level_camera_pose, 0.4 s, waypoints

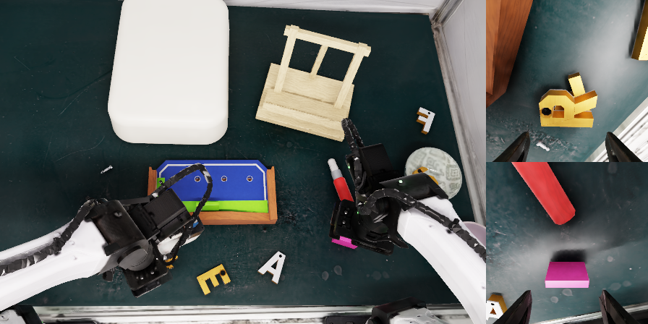R 262 799 187, 0 100 0, 96 0 -29, 67. L -121 811 137, 4 100 2, 47 0 -88, 75. Camera 860, 6 92 38, 100 -7 0
R565700297500600500596500471067 L470703284504600502547500412075

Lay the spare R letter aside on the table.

R565700297499600500596501471067 L472702285508600506545502411076
